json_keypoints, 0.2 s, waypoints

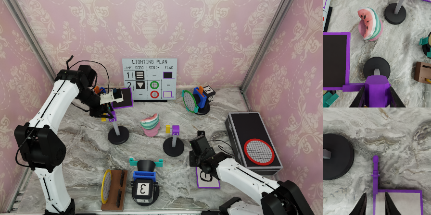R 257 -217 57, 54 0 -84, -1 -100 0, 26. L 385 169 212, 6 -49 -87, -98 -17 3, 34. Camera -127 -39 879, 63 -1 -77, -1 -100 1
{"right": {"points": [192.4, -216.6, 157.5, 257.5, -193.8, 56.6, 257.0, -240.0, 56.5]}, "left": {"points": [378.5, 228.0, 315.6, 359.0, 164.1, 212.4, 412.0, 173.2, 210.7]}}

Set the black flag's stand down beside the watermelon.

{"right": {"points": [192.2, -216.4, 157.4, 257.2, -194.2, 56.5, 256.8, -239.4, 56.4]}, "left": {"points": [374.2, 232.7, 295.5, 373.0, 172.1, 191.5, 392.8, 175.5, 191.2]}}
